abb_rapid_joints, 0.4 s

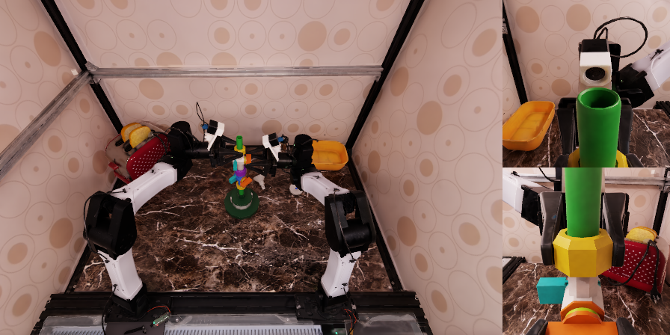R joints 17 106 72 35 -78 1, 397 -55 288, 1 100 2, 100 -1 1, 46. L joints -22 108 87 21 68 1, 397 -19 337, 1 -100 1, -100 -1 -1, 35. Camera -131 -52 878, 64 -1 -77, -1 -100 1
T_ROB_R: MoveAbsJ [16.8,105.7,72.3,35.3,-78.1,0.9], vmax, fine, tool0;
T_ROB_R: g_MoveTo 45.5;
T_ROB_L: MoveAbsJ [-22.4,108.1,87.4,20.8,67.7,0.7], vmax, fine, tool0;
T_ROB_L: g_MoveTo 35.2;

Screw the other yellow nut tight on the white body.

T_ROB_R: MoveAbsJ [16.5,108.2,75.4,34.9,-81.7,1.1], vmax, fine, tool0;
T_ROB_R: g_MoveTo 34.2;
T_ROB_L: MoveAbsJ [-21.0,117.1,101.6,10.5,83.0,5.0], vmax, fine, tool0;
T_ROB_L: g_MoveTo 28.3;
